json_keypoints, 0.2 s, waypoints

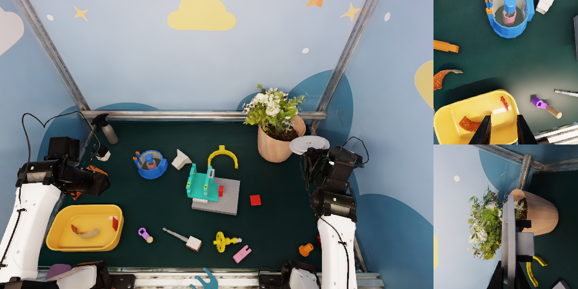R 332 -369 310, 93 -9 -37, -38 -22 -90, 12. L 260 307 230, 41 -11 -91, -27 -96 0, 30. Camera -117 -63 898, 63 0 -77, 0 -100 0
{"right": {"points": [220.7, -357.4, 354.3, 337.8, -365.3, 324.5, 325.7, -372.2, 295.8]}, "left": {"points": [211.0, 320.0, 339.3, 253.3, 283.0, 230.4, 266.5, 330.8, 230.6]}}

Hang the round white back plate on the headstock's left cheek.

{"right": {"points": [216.0, -314.4, 398.3, 328.6, -319.5, 355.8, 320.0, -325.0, 338.5]}, "left": {"points": [211.1, 319.7, 339.2, 253.3, 282.6, 230.3, 266.6, 331.1, 230.5]}}
